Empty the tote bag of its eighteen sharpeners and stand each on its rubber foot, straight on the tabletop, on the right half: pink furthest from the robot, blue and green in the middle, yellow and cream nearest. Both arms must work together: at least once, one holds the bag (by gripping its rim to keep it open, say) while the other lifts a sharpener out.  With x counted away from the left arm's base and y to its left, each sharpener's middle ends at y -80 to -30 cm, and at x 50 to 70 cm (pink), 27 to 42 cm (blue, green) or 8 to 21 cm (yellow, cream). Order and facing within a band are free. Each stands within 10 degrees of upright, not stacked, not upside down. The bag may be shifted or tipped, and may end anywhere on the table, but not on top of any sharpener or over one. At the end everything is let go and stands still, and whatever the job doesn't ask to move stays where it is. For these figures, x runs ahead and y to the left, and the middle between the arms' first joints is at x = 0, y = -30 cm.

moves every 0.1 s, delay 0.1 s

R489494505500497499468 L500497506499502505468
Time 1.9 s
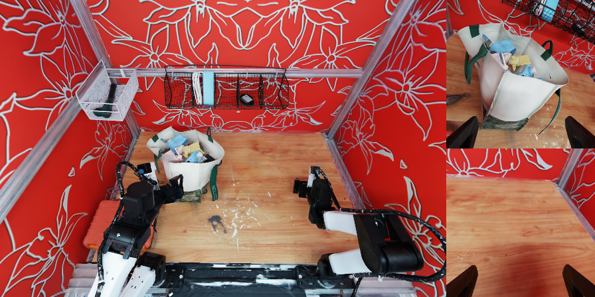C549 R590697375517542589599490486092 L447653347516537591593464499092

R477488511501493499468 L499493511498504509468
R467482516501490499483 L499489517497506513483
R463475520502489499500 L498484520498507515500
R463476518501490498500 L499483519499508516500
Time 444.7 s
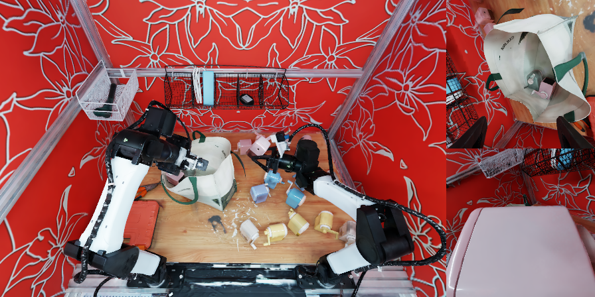C549 R526655378411516542545536582063 L461634357523582552468557424074

R515529517496498490490 L478501518504486508500
R515532520496498489490 L480506523503486509500
R518533528497498488490 L479511529502485511500
R515527519497498491490 L483508524502488509500
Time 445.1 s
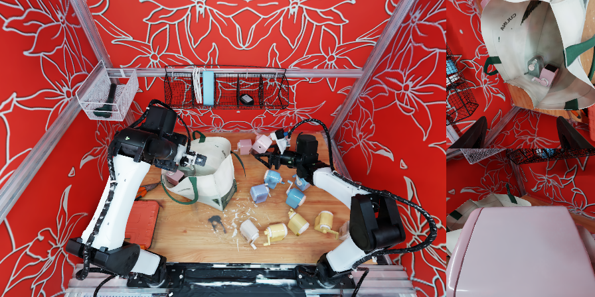C549 R531662386414526544550530581063 L456635361510582556472557422074

R513530516497496491490 L486512525501489510500
R512533517498495491490 L489517527500490511500
R514536525499495490490 L490523532499489513500
R513531516498496492490 L492518526499492511500
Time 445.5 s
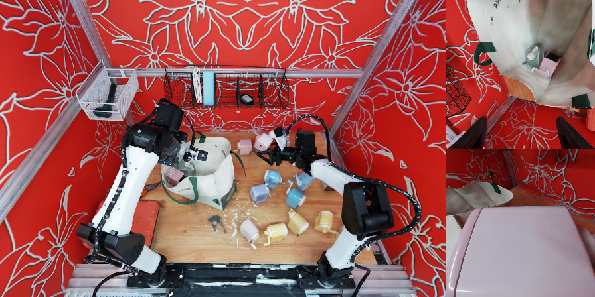C549 R534669394416533543552523582063 L453641369497584554474552419074

R511533514498495492490 L495521524499493511500
R510534514499494492490 L496522523499494511500
R511538521500494491490 L498527525498495512500
R513546521500493491490 L500535526495496513500
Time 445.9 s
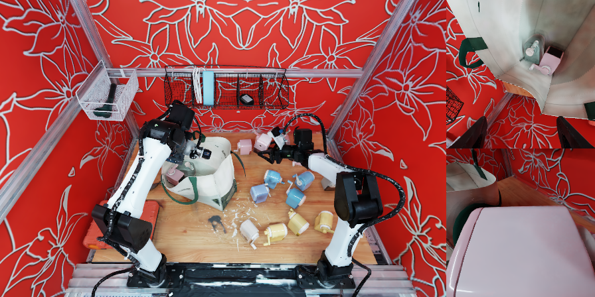C549 R537677402418540542551516585063 L453649376486585551472546415074

R513549519499493491490 L501539525494497514500
R510543514499493493490 L501534520495497513500
R509542511500493493490 L502533517496498512500
R508542510500492493490 L502534515496499512500
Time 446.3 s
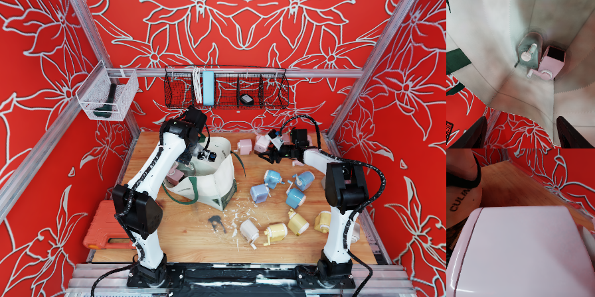C549 R540689410420546539548507588063 L455661383475587543468535412074

R507536508500493495490 L501529512496499511500
R507538504498494496490 L501535511495500512500
R507539500497495498490 L501539510493500513500
R506532498496496499490 L500531507495500511500
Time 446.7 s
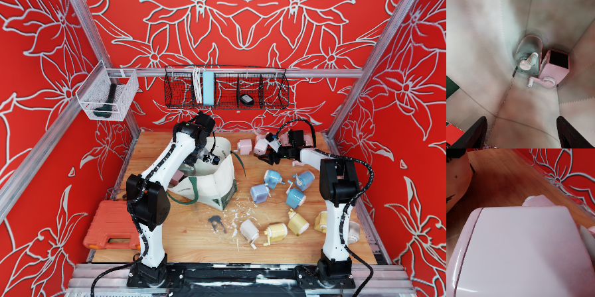C549 R541698414422550537543499591063 L457671387468586539464527411074

R505530497496498501490 L500535506494501512500
R504526496496499502490 L501537505494501512500
R503520496496499502490 L499530503495501511500
R503518494495499502490 L499532501494501511500
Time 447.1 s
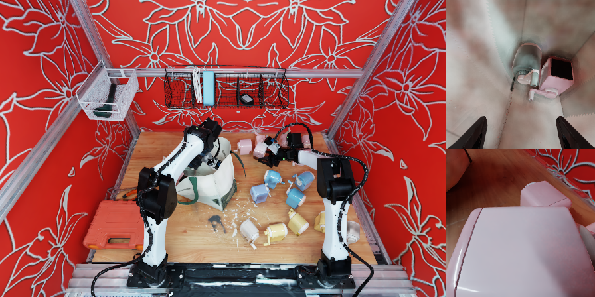C549 R541704415422551536541497591063 L459681390462586535461519410074

R504517492493499502490 L498530500494502510500
R503515492493499502490 L496521500495501509500
R503515491493499502490 L495515498496501507500
R503515492493499503490 L494508497497500506500
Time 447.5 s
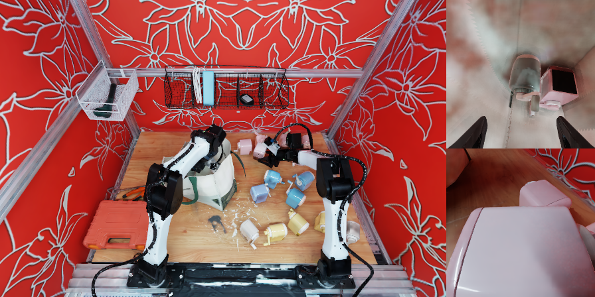C549 R541705416422551537541496591063 L461689391457585532459513410074

R503513492493499503490 L494503497498500505500
R502513492494499503490 L494503497498500505500
R499510493496499502490 L494503497498501505500
R497511494498498502490 L495503496498501504500
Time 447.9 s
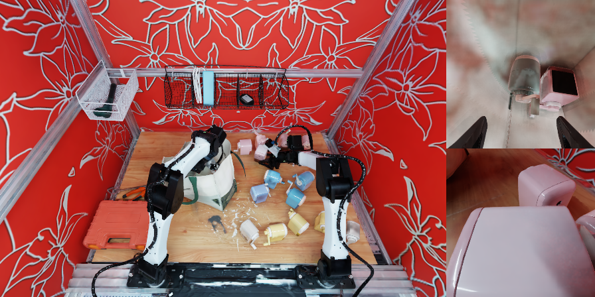C549 R543709415422552535542500591063 L460689391456584531459512410074

R496513494499498502490 L496503496498500503500
R496513495 L497503496498500502500
R496510496 L499502497
R496503497501499502521 L499502498
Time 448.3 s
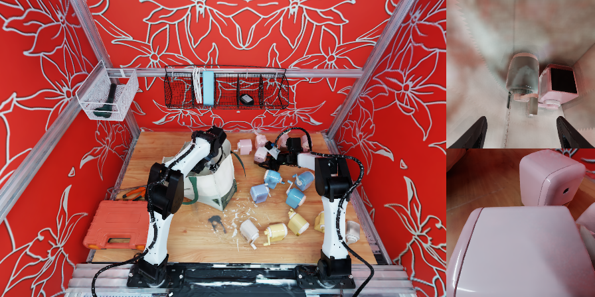C549 R543713414422553534541503591063 L459690391454583531458511410074

R496499498501499502521 L500502499
R496498498501498502519
R497499497
R497500497
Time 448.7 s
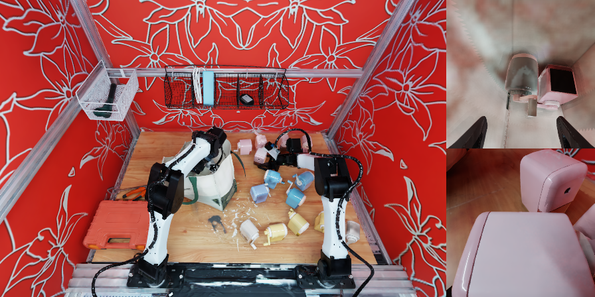C549 R543714414421551534541502591082 L459690391454583531458510410074

R498501497
R501498496
R504495495
R510487493
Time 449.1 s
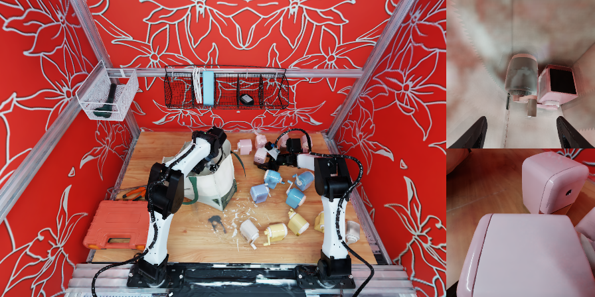C549 R542713414421551533540502592082 L459690391454583531458510410074

R516478491
R519471491
R517465492
R513466493
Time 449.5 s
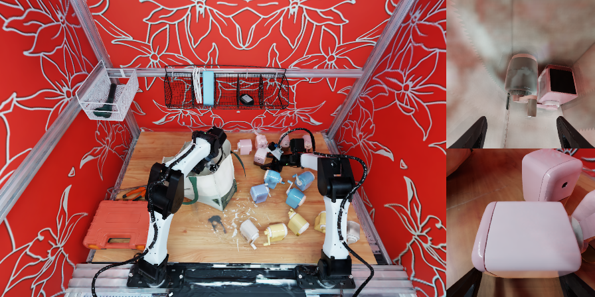C549 R547711412421551533540504591082 L459690391454583531458510410074

R509473492
R506480493
R506481494
R506480495
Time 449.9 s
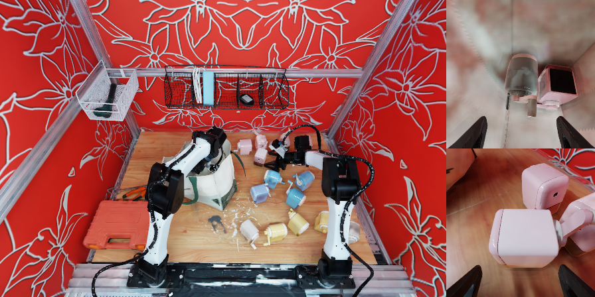C549 R549707411421551533540504592082 L459690391454583531458510410074

R507477496
R507475497
R507475497
R505477498
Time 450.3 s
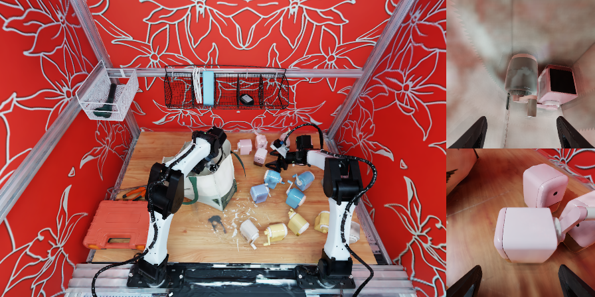C549 R551705410421552532540504592082 L459690391454583531458510410074

R504480498
R503482499
R502482500
R502482500
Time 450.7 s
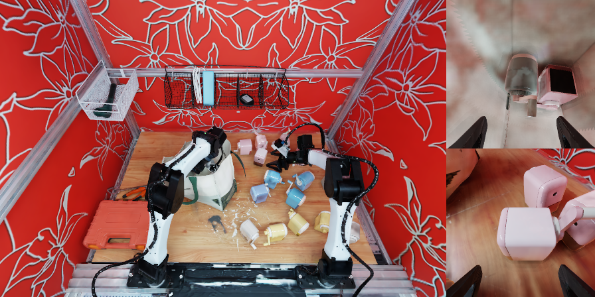C549 R552704409420552532540505592082 L459690391454583531458510410074

R502482500
R502483501
R501489501
R500496501
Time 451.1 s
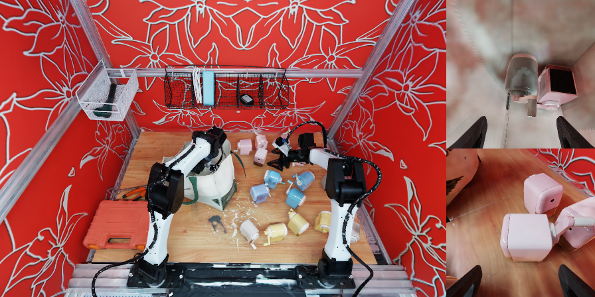C549 R552700409421551533540503592082 L459690391454583531458510410074

hold
hold
hold
hold
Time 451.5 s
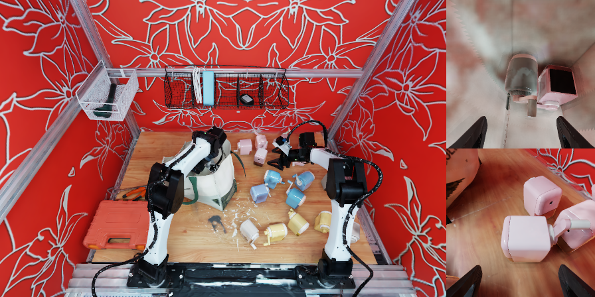C549 R552699409420551533540503592082 L459690391454583531458510410074

R500502501
R500502501
R500502500
R500503500
R500503499
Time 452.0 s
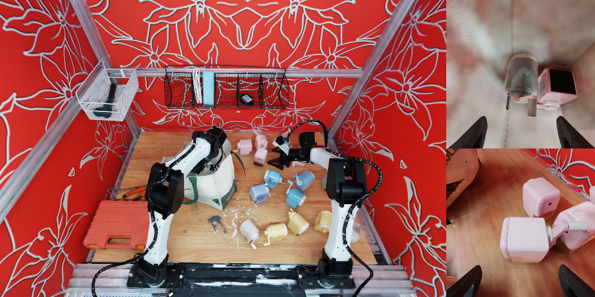C549 R552699409421551533540502592082 L459690391454583531458510410074

R500503499
R500503500
R500503500
R500503500
R500503500
R500503500
R500503500
R500503499
R500503500 L500503501502496499500
R500503500 L500507502503492498500
R500503500 L497516505504491498500
R500503499 L494523507504491497500
R500503500 L491528508503493498500
R500502500 L488530508502495499500
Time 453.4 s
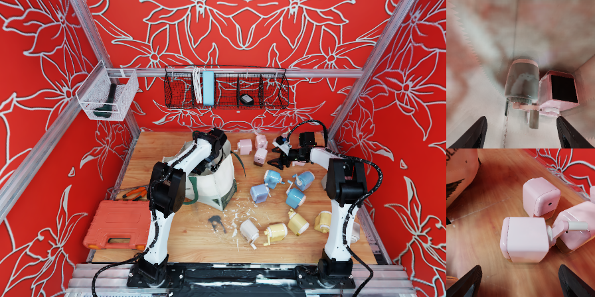C549 R552699409421551533540502592082 L459694391453583529463512408074

R500502500 L489525507502496499500
L492522507502497499500
L494518506
L495517506
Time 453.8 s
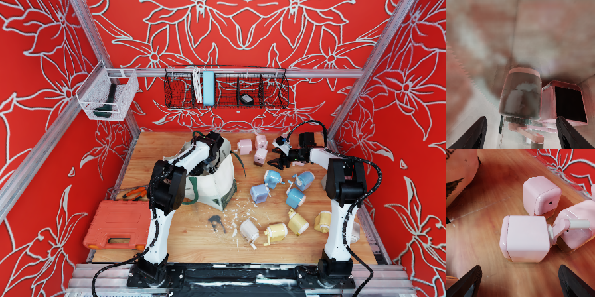C549 R552699409420551533540503592082 L456700393453583529466513407074

L494517504
L494514503
L495513502
L494513501
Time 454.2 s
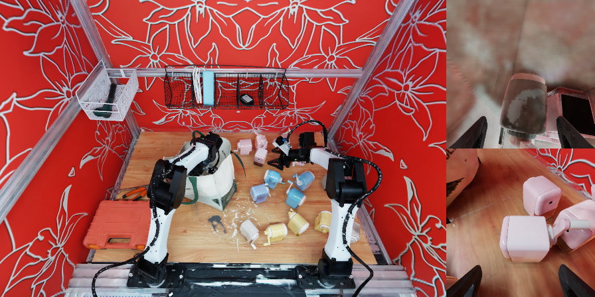C549 R552699409420551533540503592082 L455703395453583529467514407074

L494515501
L493515501
L495512501
L496509500
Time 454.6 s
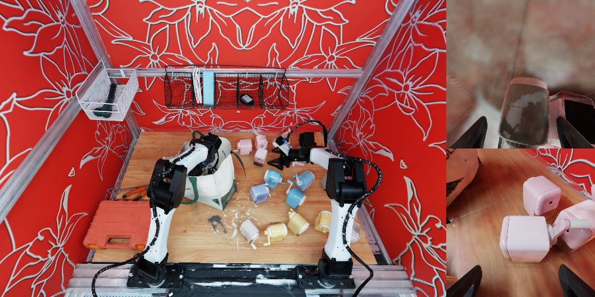C549 R552699409420551533540503592082 L455705395453583529467514407074

L497508499
L497507498
L497507498
L497507498
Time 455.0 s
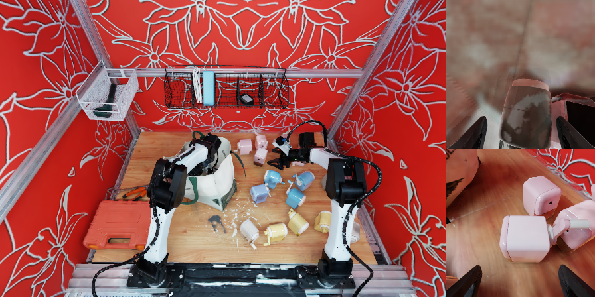C549 R552699409420551533540503592082 L454706396453583530467515407074

L497505498
L498503499
L499502500
hold
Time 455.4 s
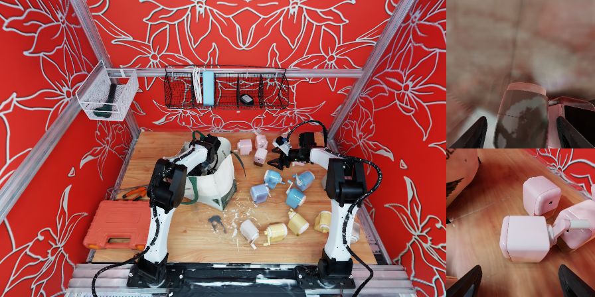C549 R552699409420551533540503592082 L454708395453583529467514407074

hold
hold
hold
L500500500500500500460
L500500500500500500460
